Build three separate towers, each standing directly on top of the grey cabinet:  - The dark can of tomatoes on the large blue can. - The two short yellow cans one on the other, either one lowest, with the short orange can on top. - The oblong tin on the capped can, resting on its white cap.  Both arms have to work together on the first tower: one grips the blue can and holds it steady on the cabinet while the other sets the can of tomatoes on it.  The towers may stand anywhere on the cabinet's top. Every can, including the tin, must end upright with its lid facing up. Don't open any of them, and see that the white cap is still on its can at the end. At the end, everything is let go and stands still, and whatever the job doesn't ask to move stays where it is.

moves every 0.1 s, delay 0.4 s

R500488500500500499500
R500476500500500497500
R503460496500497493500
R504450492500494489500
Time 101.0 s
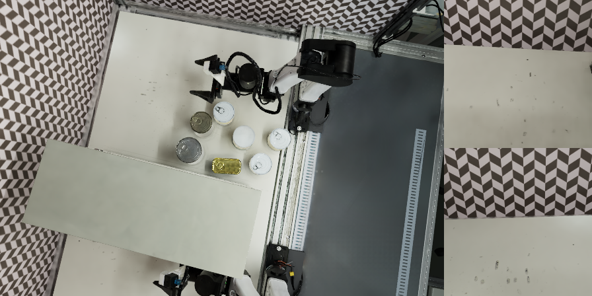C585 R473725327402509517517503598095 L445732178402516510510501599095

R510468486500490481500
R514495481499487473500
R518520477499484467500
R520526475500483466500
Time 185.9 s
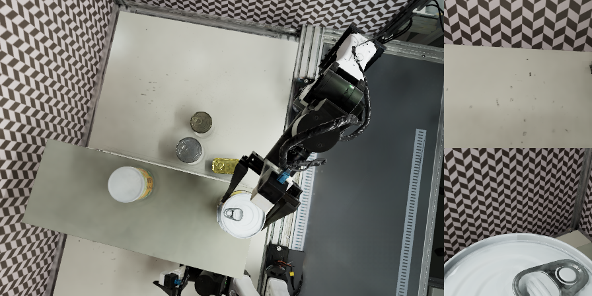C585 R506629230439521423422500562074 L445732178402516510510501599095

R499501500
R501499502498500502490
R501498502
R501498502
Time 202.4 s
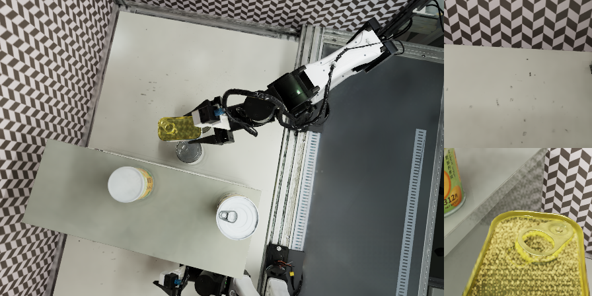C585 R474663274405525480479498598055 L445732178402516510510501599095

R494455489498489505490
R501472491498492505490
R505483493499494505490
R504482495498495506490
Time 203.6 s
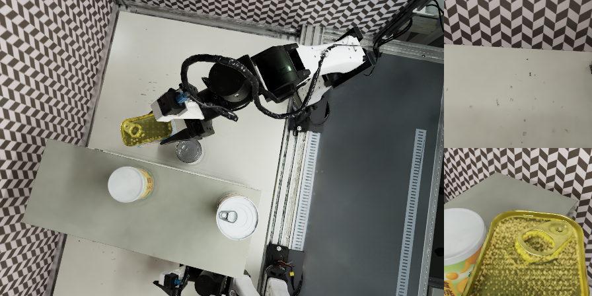C585 R465641270410527465464500593055 L445732178402516510510501599095

R501497501
hold
hold
hold
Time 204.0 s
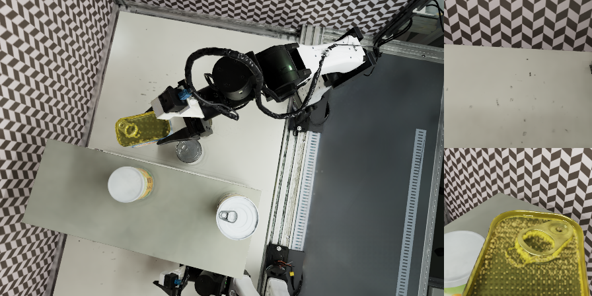C585 R464636269409521464463500593055 L445732178402516510510501599095

R500502501
R500502501
R500502501
R500502501
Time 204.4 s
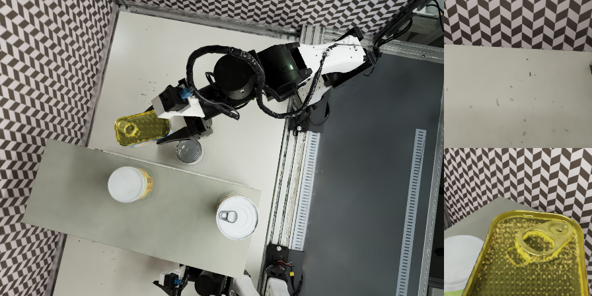C585 R464635269409519464463500593055 L445732178402516510510501599095

R500502501
R500503500
R500503500
R493505487500498499490
R486507474500496499490
R485507476500497499490
R482511468501496499490
R480510464500495499490
R480505463500495501490
R479504462499495501490
R481505465499496501490
R485503471499497501490
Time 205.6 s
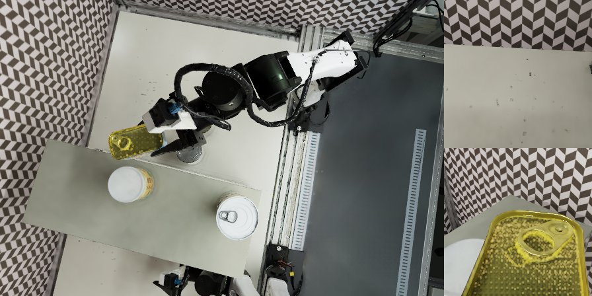C585 R460638261411522460459500591055 L445732178402516510510501599095

R488503475499497501490
R490503479
R491503482499498501490
R494503486
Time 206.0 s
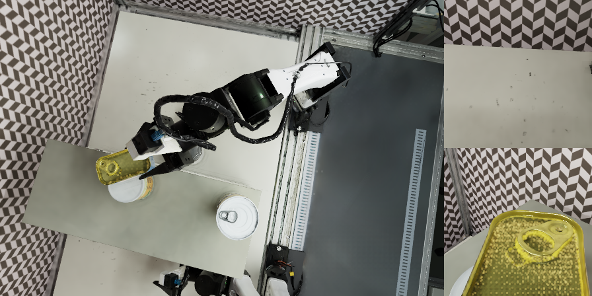C585 R454640250413522455454500589055 L445732178402516510510501599095

R496505488
R497506490
R497506490
R497510491
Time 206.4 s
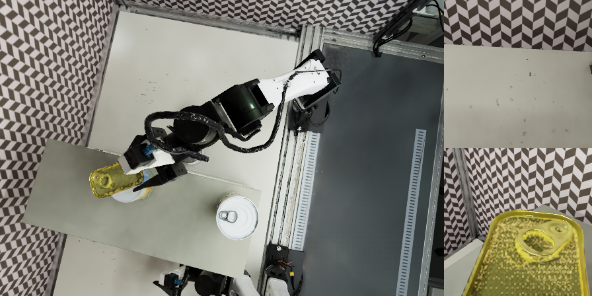C585 R451641247414521454453500588055 L445732178402516510510501599095

R498512492
R500510494
R503503496
R506502497
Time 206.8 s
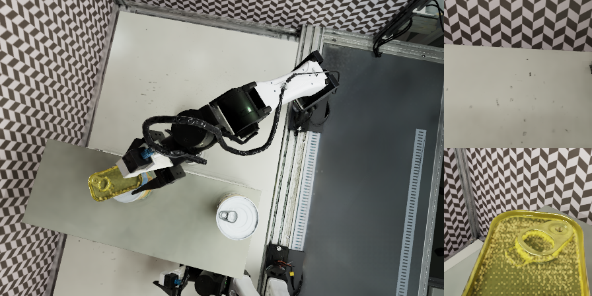C585 R450642245414521453452500588055 L445732178402516510510501599095

R507502498
R507502498
R507502498
R507502498
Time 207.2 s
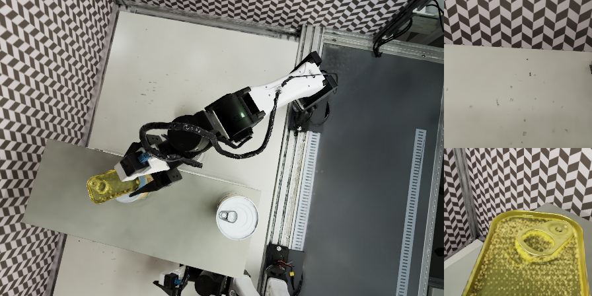C585 R448645244414520453452500588055 L445732178402516510510501599095

R507501498
R507501498
R505501498
R503501500
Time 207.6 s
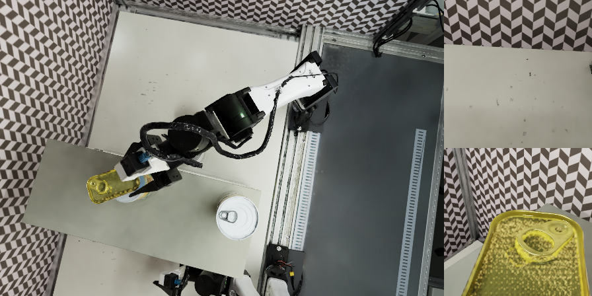C585 R448645244414520453452500588055 L445732178402516510510501599095

hold
R500502501
hold
hold
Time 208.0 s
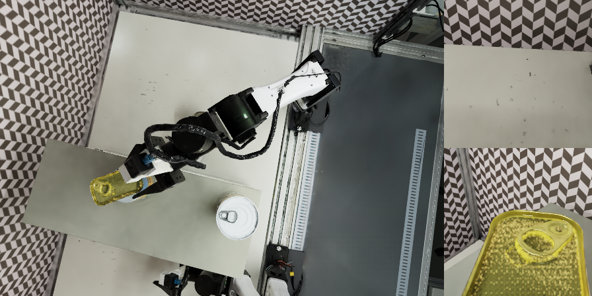C585 R450645243414520453452500588055 L445732178402516510510501599095

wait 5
R500501501501500500524
R500501501501500500524
R499502501501500500522
R498504500
R496507498
R496508498
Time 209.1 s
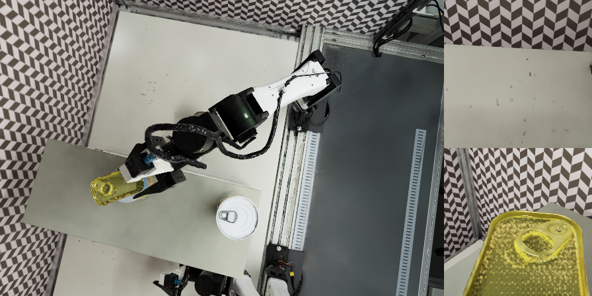C585 R451644243414520453452500588077 L445732178402516510510501599095

R507507504
R518506511
R531502518
R540489523
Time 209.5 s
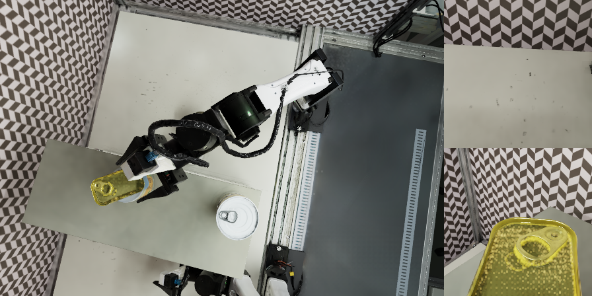C585 R451643244414519453452500588078 L445732178402516510510501599095

R544481525498500504500
R541490525498500503500
R535505524
R531517522501500499500
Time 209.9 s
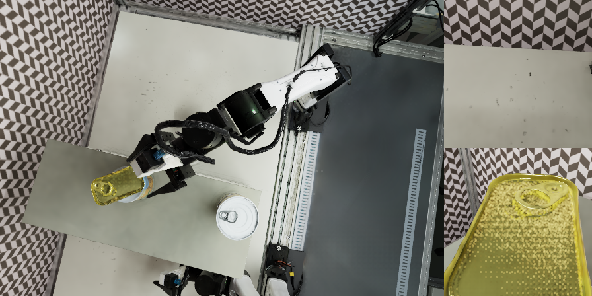C585 R456648247415524453452500588078 L445732178402516510510501599095

R522528520502500498500
R515531519501500498500
R511535519501500498500
R506525511
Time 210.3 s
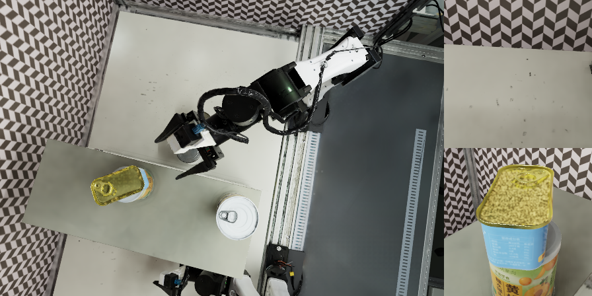C585 R471645256414520453452500588078 L445732178402516510510501599095

R506524509500498499500
R505526510500498500500
R507535514501498499500
R505526510
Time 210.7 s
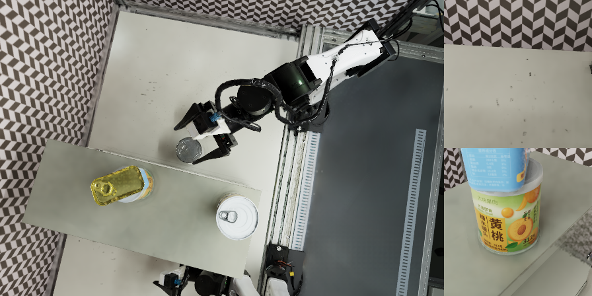C585 R478658264414526456454500589078 L445732178402516510510501599095

R505524508501497500500
R505525508
R506536512501498499500
R505527508
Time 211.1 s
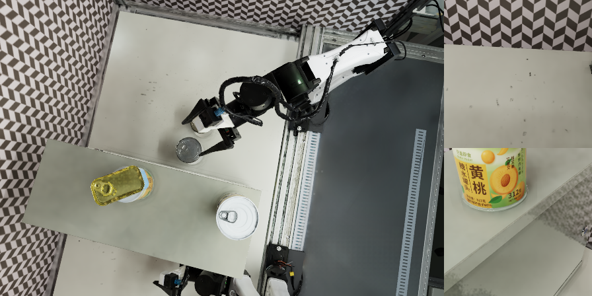C585 R480667269414528457455500589078 L445732178402516510510501599095

R504525507500497499500
R504527509500497500500
R506537513501498499500
R505529508501497499500
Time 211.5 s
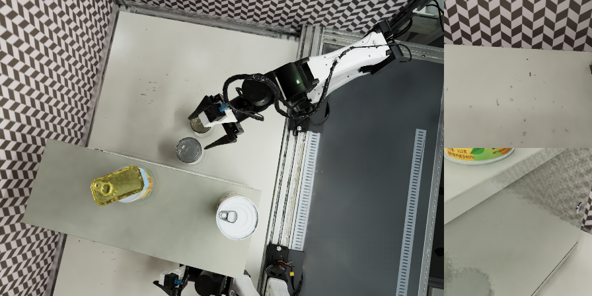C585 R482679274415531458456500590078 L445732178402516510510501599095

R504527506501497499500
R504527508500497500500
R506536512501497499500
R505529508501497498500
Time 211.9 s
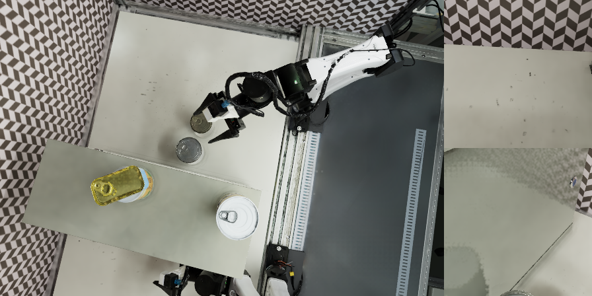C585 R484690279415533459456500590078 L445732178402516510510501599095

R505528507501496499500
R505528507501496499500
R507538511501497498500
R505530507501497498500
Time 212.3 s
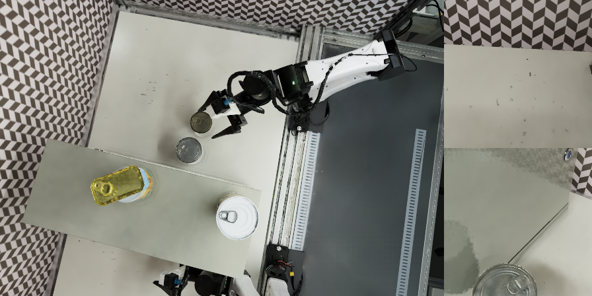C585 R486699283415535460457500590078 L445732178402516510510501599095

R505529506500496499500
R505529508500496500500
R506537511501497499500
R505529506501496499500
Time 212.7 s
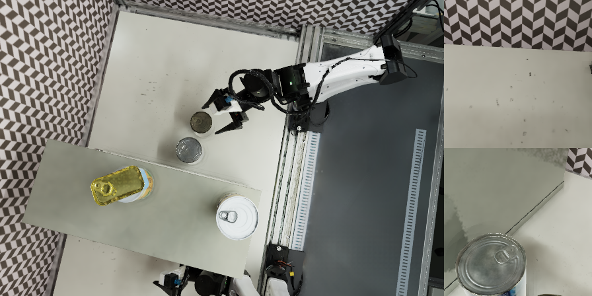C585 R488711288416539461458500591078 L445732178402516510510501599095

R505527504501496499500
R503527505500496499500
R504533506500496498500
R504532505500496497500
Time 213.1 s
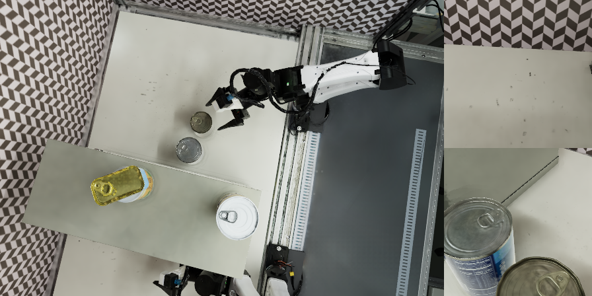C585 R490722293417541462458500591078 L445732178402516510510501599095

R503520500500496499500
R502514499500496500500
R502513499500496499500
R502517500500496498500
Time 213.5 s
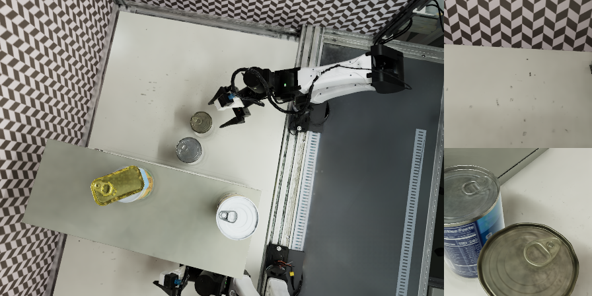C585 R491731296418542462459500591078 L445732178402516510510501599095

R503517499500496497500
R503516498499497497500
R503515498499497497500
R503515498499497497500
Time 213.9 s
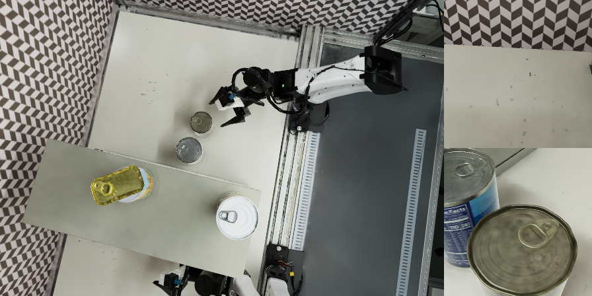C585 R491733297417541462458499591078 L445732178402516510510501599095

R503515499499497497500
R503512498499497497500
R503510497499497498500
R503508496499497498500
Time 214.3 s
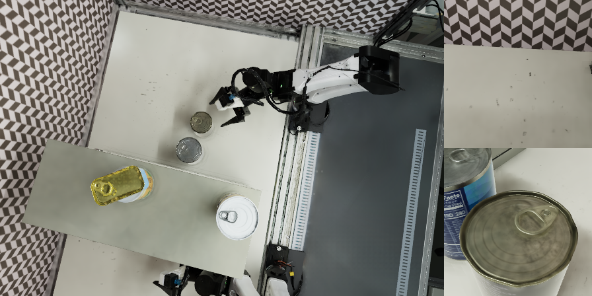C585 R491736298418542462457499591078 L445732178402516510510501599095

R504508496499497497500
R504509496499497496500
R504509496499497496500
R504508497499498496500
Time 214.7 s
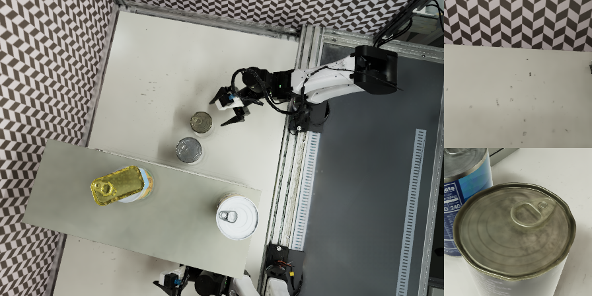C585 R491737298417541462457498590078 L445732178402516510510501599095

R503507498499499497500
R502505499
R502505500
R502503500
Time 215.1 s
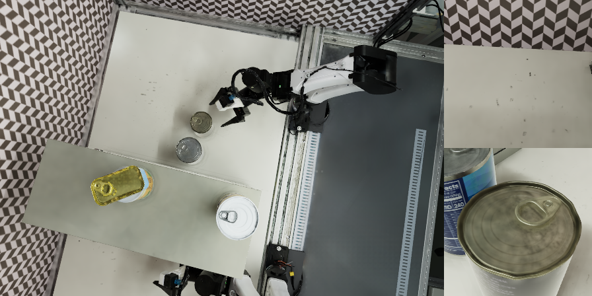C585 R492738298419542460456499590078 L445732178402516510510501599095

hold
hold
hold
hold
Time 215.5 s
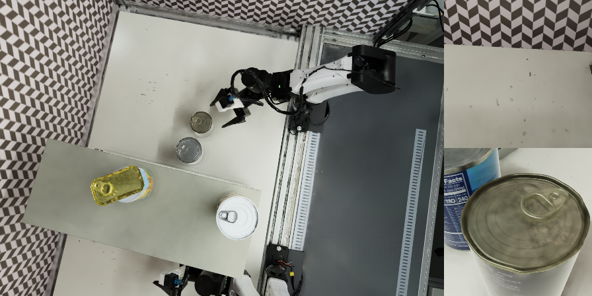C585 R492739297419543460455500589078 L445732178402516510510501599095

hold
hold
hold
hold
